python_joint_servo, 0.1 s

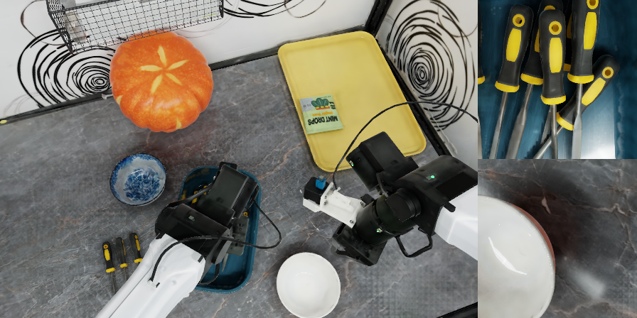R joints 10 80 57 -65 -18 -23, 220 -213 121, -1 31 -95, 55 -79 -26, 25. L joints -47 118 91 -46 -5 -18, 325 -24 80, 27 -15 -95, -49 -87 0, 19. Camera 148 -3 754, 41 -13 -90, -31 -95 0
right.servo_j([0.176, 1.390, 0.991, -1.129, -0.306, -0.410])
right.gripper.move(0.025)
left.servo_j([-0.819, 2.054, 1.581, -0.801, -0.089, -0.312])
left.gripper.move(0.019)

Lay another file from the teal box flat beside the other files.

right.gripper.move(0.026)
left.servo_j([-0.821, 2.099, 1.493, -0.692, -0.088, -0.323])
left.gripper.move(0.011)
